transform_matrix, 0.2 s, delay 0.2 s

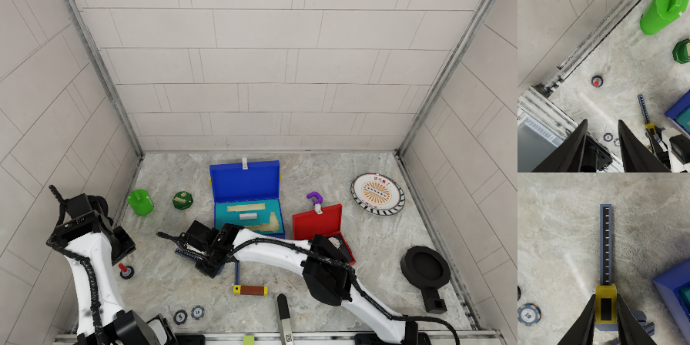R 230 217 36, 16 33 -93, 90 -43 0, 26. L 195 435 176, 22 17 -96, 71 -71 4, 41. Camera -122 66 886, 65 -1 -76, -1 -100 1
right matrix: 0.400 0.903 0.159 0.230 0.839 -0.430 0.334 0.217 0.370 0.000 -0.929 0.036; gripper: 0.026
left matrix: 0.671 0.708 0.222 0.195 0.687 -0.705 0.175 0.435 0.280 0.035 -0.959 0.176; gripper: 0.041

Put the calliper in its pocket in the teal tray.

right matrix: 0.201 0.975 0.099 0.267 0.881 -0.224 0.416 0.166 0.427 0.003 -0.904 0.098; gripper: 0.019
left matrix: 0.670 0.708 0.221 0.194 0.687 -0.705 0.176 0.435 0.281 0.034 -0.959 0.176; gripper: 0.042
